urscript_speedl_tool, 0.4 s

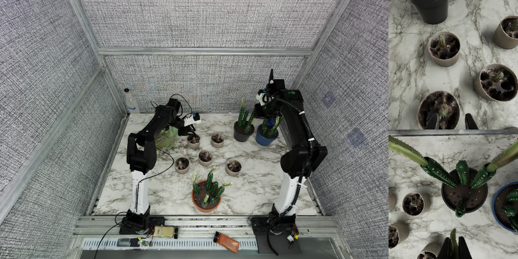R 332 613 602, -18 88 43, 98 16 9, 9. L -1 715 576, 71 70 5, 7 0 -100, 28. Camera 876, 0 77 64, 100 -1 0

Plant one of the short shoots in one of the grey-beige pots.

speedl(in_tool([-0.002, -0.003, -0.001, 0.00, 0.00, 0.00]), a=5) # right
rq_move(241) # right
speedl(in_tool([0.000, 0.000, 0.000, 0.00, 0.00, 0.00]), a=5) # left
rq_move(178) # left
